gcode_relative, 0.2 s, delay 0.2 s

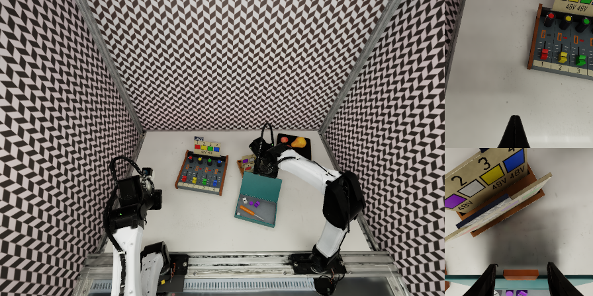R 355 -127 120, 33 -9 -94, -27 -96 0, 53. L 214 335 187, 65 1 -76, 0 -100 -1, 0. Camera -123 71 879, 64 0 -77, -1 -100 0

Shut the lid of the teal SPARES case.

T1 G91 G1 X-2.4 Y0.5 Z1.5 A0.0 B0.0 C0.0 S29.9
